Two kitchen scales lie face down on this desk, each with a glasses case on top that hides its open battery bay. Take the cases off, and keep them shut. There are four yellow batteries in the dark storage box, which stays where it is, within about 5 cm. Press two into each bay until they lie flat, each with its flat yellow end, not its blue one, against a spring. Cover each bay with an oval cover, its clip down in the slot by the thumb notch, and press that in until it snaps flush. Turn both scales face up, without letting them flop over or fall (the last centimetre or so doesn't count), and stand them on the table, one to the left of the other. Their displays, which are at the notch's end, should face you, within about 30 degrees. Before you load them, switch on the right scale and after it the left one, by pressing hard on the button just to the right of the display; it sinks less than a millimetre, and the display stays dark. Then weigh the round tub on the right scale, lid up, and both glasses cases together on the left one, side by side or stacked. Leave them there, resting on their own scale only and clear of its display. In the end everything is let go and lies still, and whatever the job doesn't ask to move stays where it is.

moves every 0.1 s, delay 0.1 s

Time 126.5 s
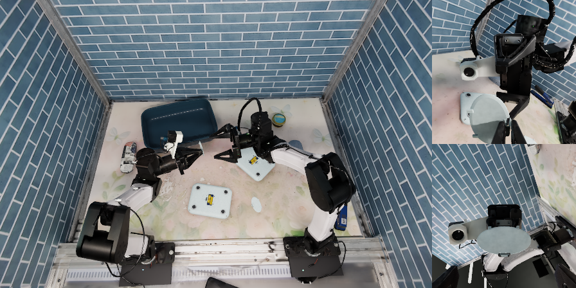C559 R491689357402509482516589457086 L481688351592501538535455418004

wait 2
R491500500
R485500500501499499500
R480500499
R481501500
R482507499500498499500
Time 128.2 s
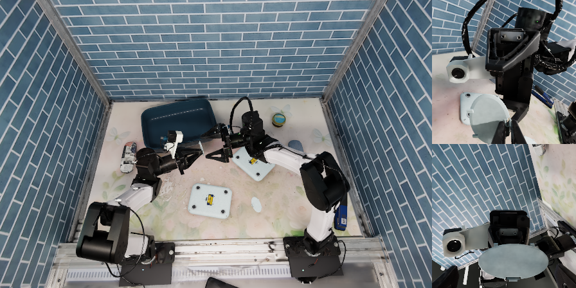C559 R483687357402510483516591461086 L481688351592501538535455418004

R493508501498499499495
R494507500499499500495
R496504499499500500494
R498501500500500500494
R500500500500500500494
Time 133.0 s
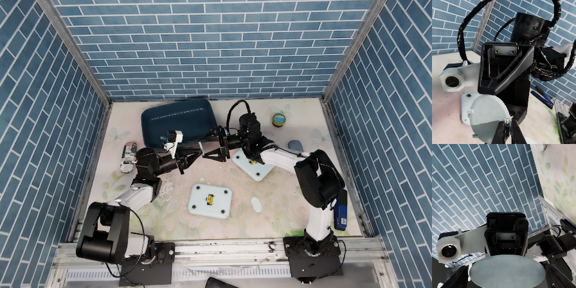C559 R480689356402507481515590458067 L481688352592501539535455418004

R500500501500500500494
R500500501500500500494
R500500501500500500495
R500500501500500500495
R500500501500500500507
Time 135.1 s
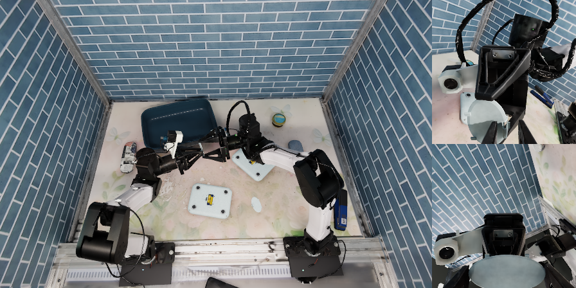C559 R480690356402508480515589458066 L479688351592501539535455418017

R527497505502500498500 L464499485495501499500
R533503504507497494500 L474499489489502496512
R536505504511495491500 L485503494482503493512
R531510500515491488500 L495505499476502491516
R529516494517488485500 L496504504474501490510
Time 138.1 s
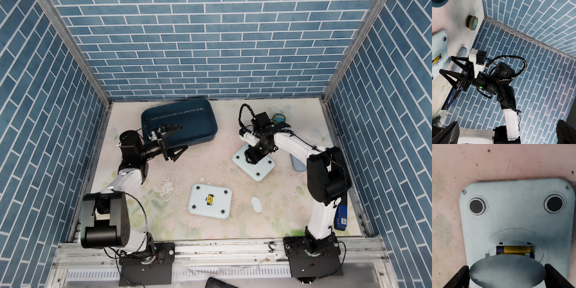C559 R534734369479597512572507569066 L464686368589507546487408538087

R507505498504497495500 L498500502
R504504498503498497500
R504508496501498497500
R504510493500499497500
R504512493500499497500
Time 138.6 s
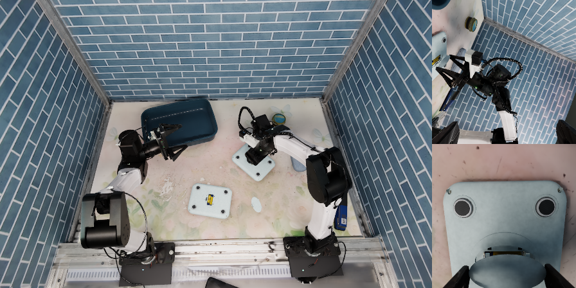C559 R535735371481597517571502570066 L464686368588507546487409539087

R504514492499499497500
R504512491498499497500
R504509491498499497500
R504509490497499497500
R505510489497499497500
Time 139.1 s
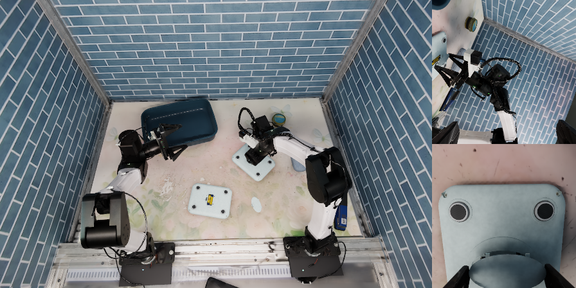C559 R535737372481596519571500570066 L464686368588507546487409539087

R505510489497499497500
R505510489496499497500
R504507491497499497500
R502503494498499498500
R502503494
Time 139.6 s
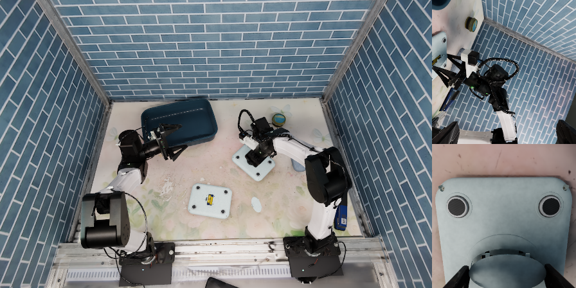C559 R535738370483597517570500571066 L464686368588507546487409539087

R502503495
R502502497
R501501499
hold
hold
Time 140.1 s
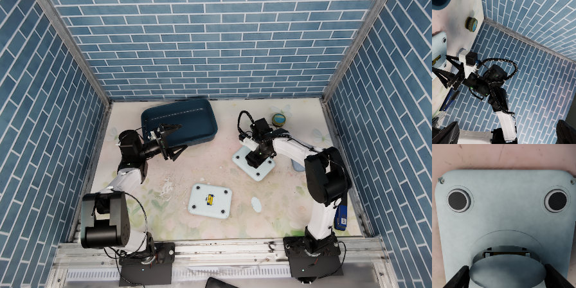C559 R536739369484597516570500571066 L464686368588507546487409539087

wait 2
R500502501
R500504501499501500500
R500503501
R500503501
R499502501
R499501501
R499502501
hold
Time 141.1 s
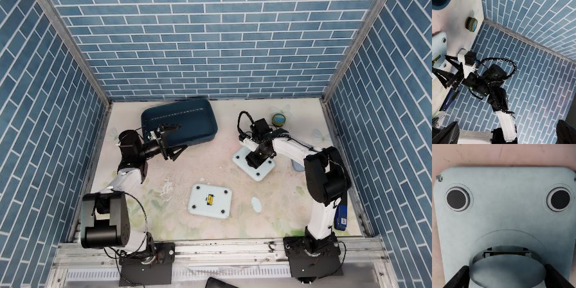C559 R536740369484598515570500571066 L464686368588507546487409539087

hold
R499499502
R499498502
R499498502
R499498502
R499498502
R499498502
R499498502
R499498502
R499499502
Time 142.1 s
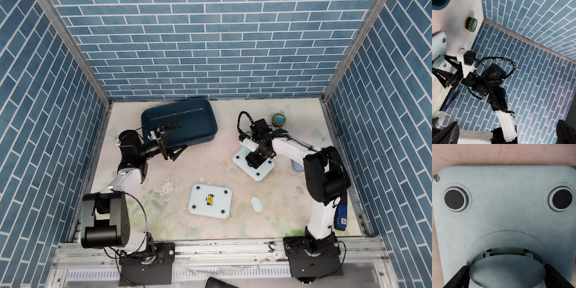C559 R536740369484598515570501571066 L464686368588507546487409539087

hold
hold
hold
R500500500500500500520
R500500500500500500520
R500500500500500500512
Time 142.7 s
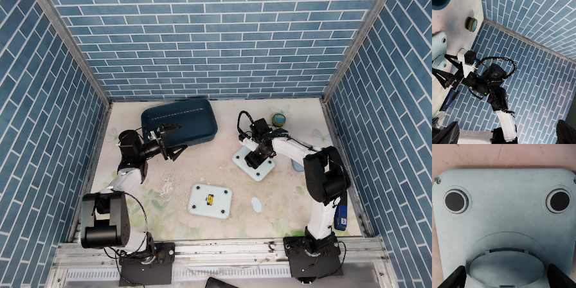C559 R536740369484598515570501571085 L464686368588507546487409539087

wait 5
R500493500
R500486500
R500487499
R501491498
R502493496494500495495
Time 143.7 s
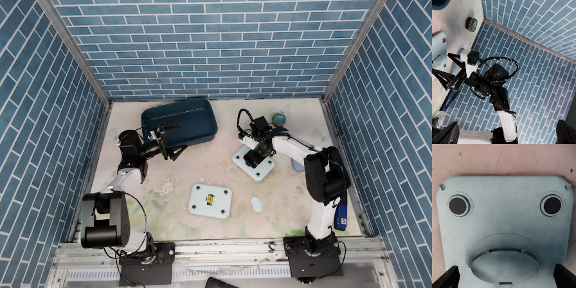C559 R535738370484597515571501571085 L464686368588507546487409539087

R502491496490500490495
R501491497486500486494
R504496491483500483494
R509502483484501485494
R513504480488501489494
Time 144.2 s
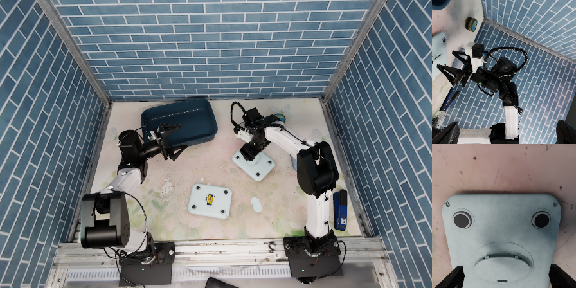C559 R532734374494600506570500571074 L464686368588507546487409539087

R514502480491501492494
R510501486495500495494
R507500491497500496494
R505500493498500497494
R504500494498500498494
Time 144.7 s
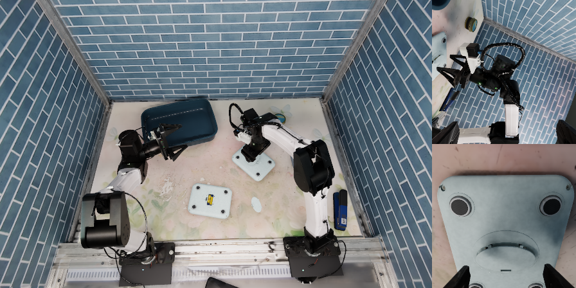C559 R535734371499600500571501570063 L464686368588507546487409539087

R503500496499500499494
R501500497499500500494
R501500498500500500494
R501500498500500500494
R500500498500500500494
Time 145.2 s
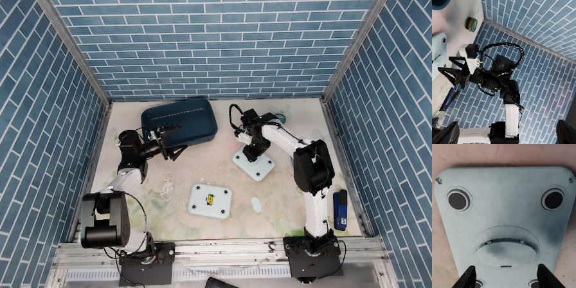C559 R535735370500600499571501570052 L464686368588507546487409539087

R500499500500500500494
R499498501501500501494
R499498501501500500494
R499498501501500500494
R499498501501500500494
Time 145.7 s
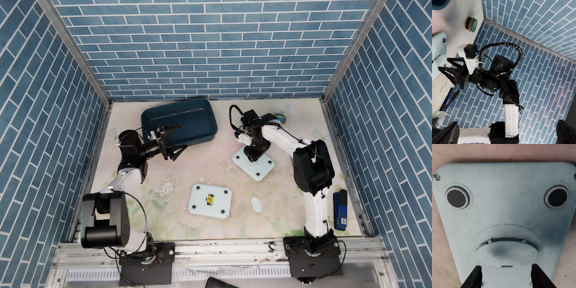C559 R535735369501600498571501570041 L464686368588507546487409539087

R500498501501500501494
R500498501501500501494
R500498501501500501494
R500497502501500501494
R500497503501500501494
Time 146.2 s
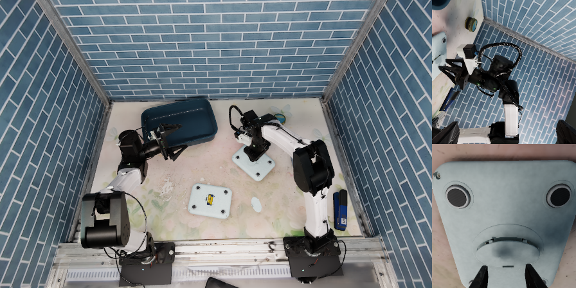C559 R535735369501600498571501570030 L464686368588507546487409539087

R500497502501500500494
R500498502
R499498502
R500499502
R499499502
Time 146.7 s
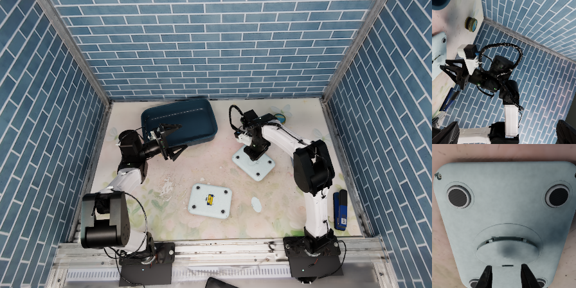C559 R535735369501600498571501570024 L464686368588507546487409539087

R501506502
R502513503
R502517502
R501521499
R501522498
R502523498
R502525498
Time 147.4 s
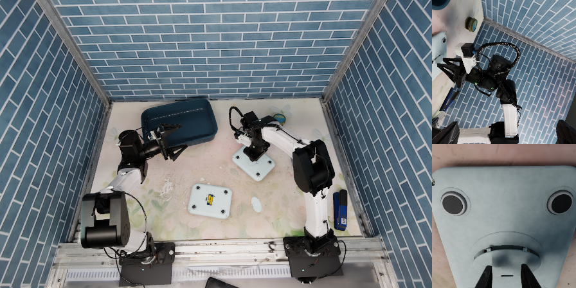C559 R535738370500600500571500570024 L464686368588507546487409539087

R502527498
R502531497497500499500
R503535496496500499500
R503539495496500498500
R503545495496500498500
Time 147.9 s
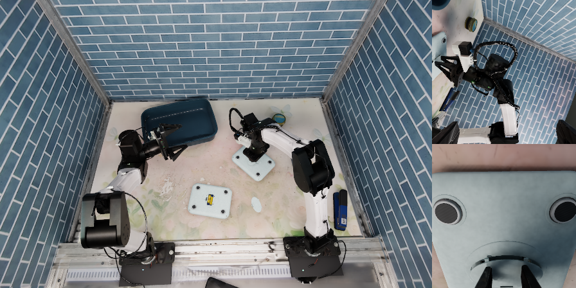C559 R535740370499600502571499570024 L464686368588507546487409539087

R504550495495500498500
R504556496495500498500
R504556496495500497500
R504554496495500497500
R504552496494500497500
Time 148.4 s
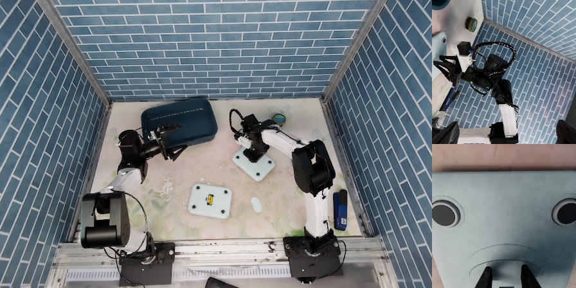C559 R535741370498600503571499570024 L464686368588507546487409539087

R503552496494500497500
R503552495494500498500
R503552496494500497500
R504552496494500497500
R504552496494500497500
R504538495494500497500
R504524495494500497500
R504511495494500497500
R504498495494500497500
R504485495495500498500
R504474495495500498500
R504482493495500498500
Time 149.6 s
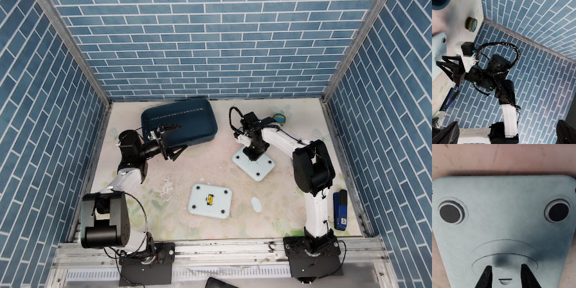C559 R534737371499600503571499570024 L464686368588507546487409539087

R505489493496500498500
R505497492496500498500
R504500494496500498500
R503500496
R502500498
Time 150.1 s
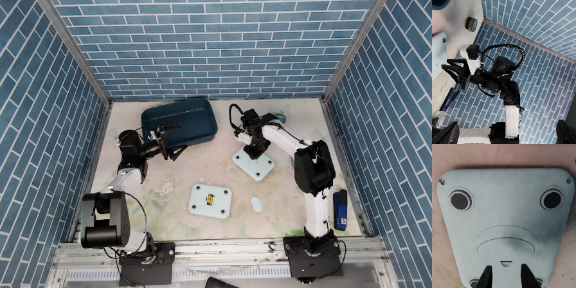C559 R535733370500600500571500570024 L464686368588507546487409539087

R502502498
R502503499
R501503499
R501503500
R501503501
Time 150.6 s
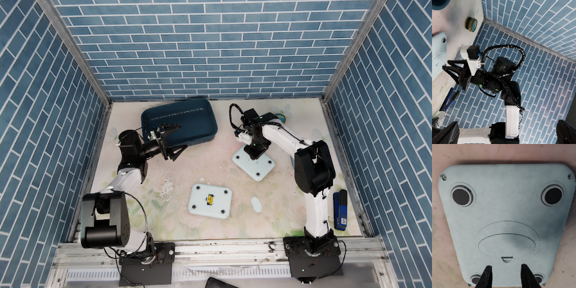C559 R535733369500600499571500570024 L464686368588507546487409539087

R501503501
R500503500
R500504500
R500503500
R500503500
R498500485500503500500
R497496470500507500500
R496493459500511500500
